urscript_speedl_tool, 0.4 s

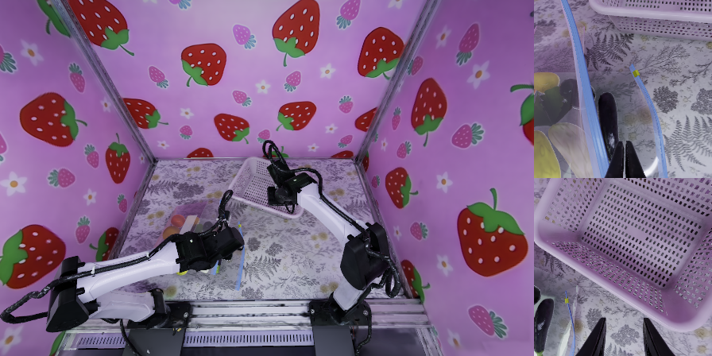R 36 708 469, -19 89 42, 98 15 14, 34. L -152 733 316, 4 79 62, 98 9 -18, 3. Camera 900, 0 78 63, 100 0 0

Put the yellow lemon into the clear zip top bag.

speedl(in_tool([0.002, 0.003, 0.000, 0.00, 0.00, 0.00]), a=5) # right
rq_move(162) # right
speedl(in_tool([-0.071, 0.063, 0.085, 0.36, -0.01, 0.30]), a=5) # left
rq_move(255) # left
